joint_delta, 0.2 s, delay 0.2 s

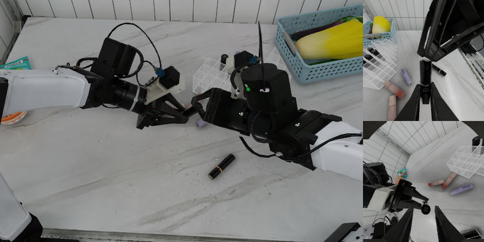R joints 41 71 41 1 -7 44, 282 -41 174, 59 65 -49, 26 -72 -65, 44. L joints -26 98 55 -7 53 43, 286 9 124, -1 -89 -46, -100 1 1, 19. Camera -149 -21 728, 57 4 -82, 6 -100 -1

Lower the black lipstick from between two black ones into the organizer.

R529552486559531516501 L500500500500500500488
